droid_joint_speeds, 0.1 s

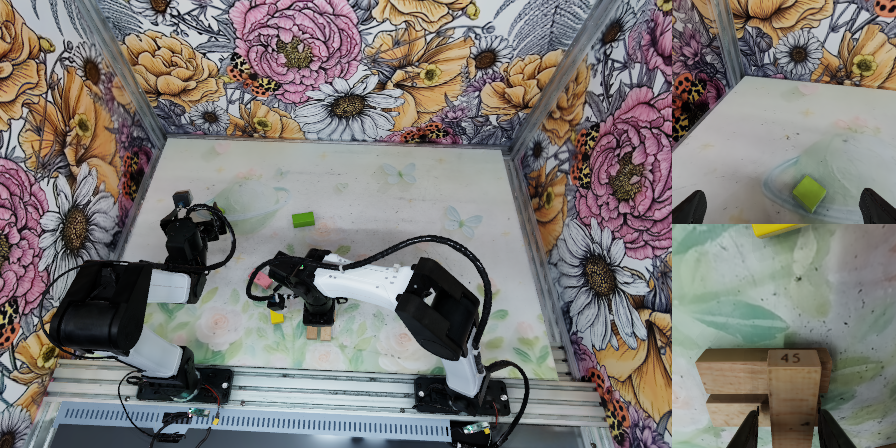R joints 63 115 81 -58 0 -27, 164 12 37, -1 -4 -100, 100 0 -1, 38. L joints -1 91 20 56 -17 -2, 391 341 120, 93 27 -24, 26 -96 -4, 93. Camera -106 -24 897, 52 1 -85, 4 -100 1

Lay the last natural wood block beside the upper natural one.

[-0.23, -0.11, 0.13, -0.09, 0.02, -0.59, 0.50, 0.00, 0.00, 0.00, 0.00, 0.00, 0.00, 0.00]
